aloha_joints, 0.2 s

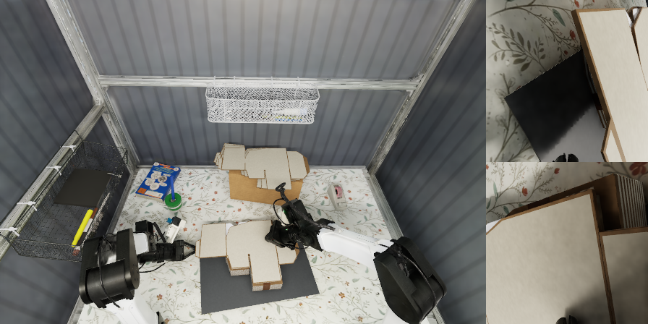R joints 34 104 62 -14 -18 51, 329 -10 78, 25 58 -78, -11 -78 -61, 0. L joints 20 102 40 -24 60 24, 289 257 41, 33 -80 -50, -28 -59 76, 0. Camera -84 62 902, 69 3 -72, 4 -100 0
[0.354, 1.778, 0.700, -0.414, 1.044, 0.411, 0.00, 0.589, 1.812, 1.087, -0.238, -0.322, 0.897, 0.00]

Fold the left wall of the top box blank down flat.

[0.323, 1.755, 0.681, -0.357, 1.036, 0.347, 0.00, 0.589, 1.819, 1.084, -0.261, -0.319, 0.895, 0.00]
